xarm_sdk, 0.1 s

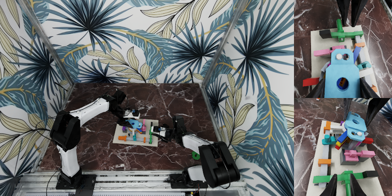R 252 -118 80, 27 83 -48, 95 -16 27, 22. L 304 14 108, -18 -61 -77, -97 23 4, 54. Camera -113 -65 890, 62 -1 -79, -1 -100 1
right.set_servo_cartesian([252.1, -118.3, 79.5, 150.9, -56.8, 105.6])
right.set_gripper_position(205)
left.set_servo_cartesian([303.9, 13.9, 107.6, 176.9, -39.1, -101.5])
left.set_gripper_position(494)

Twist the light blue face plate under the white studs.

right.set_servo_cartesian([252.0, -118.1, 79.7, 150.9, -56.8, 105.5])
right.set_gripper_position(209)
left.set_servo_cartesian([306.7, 15.9, 115.4, 181.1, -39.1, -106.7])
left.set_gripper_position(373)
